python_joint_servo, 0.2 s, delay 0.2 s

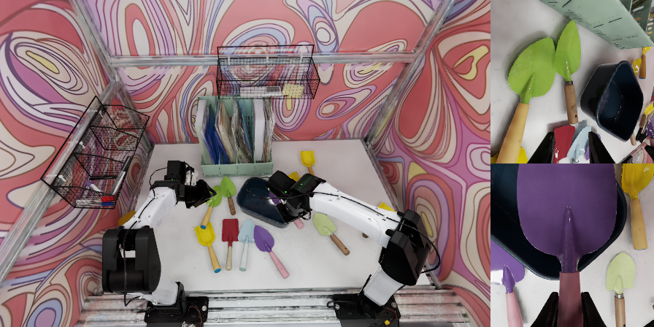R joints 46 99 83 -67 14 20, 270 -87 129, 25 -8 -96, 38 -91 17, 21. L joints -1 90 61 -35 31 -27, 357 211 118, 38 -53 -76, 18 -76 62, 31. Camera -102 69 872, 63 1 -78, -1 -100 -2
right.servo_j([0.796, 1.729, 1.450, -1.166, 0.237, 0.357])
right.gripper.move(0.021)
left.servo_j([-0.016, 1.570, 1.061, -0.602, 0.550, -0.468])
left.gripper.move(0.031)

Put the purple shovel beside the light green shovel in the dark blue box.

right.servo_j([0.744, 1.850, 1.589, -1.061, 0.250, -0.045])
right.gripper.move(0.006)
